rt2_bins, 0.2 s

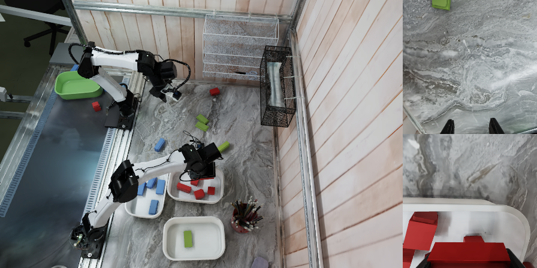R 437 -37 89, 24 14 -96, 96 8 25, 63. L 217 322 145, 23 2 -97, -49 -86 -14, 34. Camera 451 -510 1233, -4 51 -86, 100 8 0

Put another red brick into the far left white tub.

0 129 128 121 124 130 133 124 128 128 128 128 128 128 167
